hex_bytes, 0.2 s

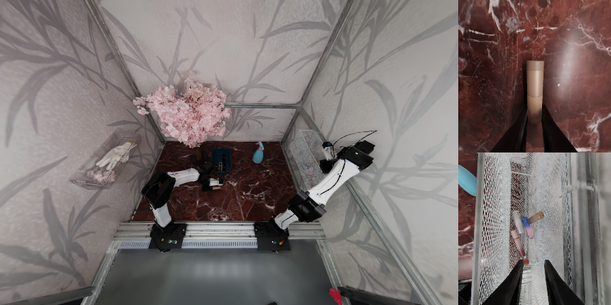R 513 557 372, 23 85 48, 97 -26 1, 34. L -117 883 393, 25 97 2, 10 0 -99, 19. Camera 899, 1 77 64, 100 -2 0

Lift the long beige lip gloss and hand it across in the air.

8AE7FC6E578F9067BDA19800800800800800800E10
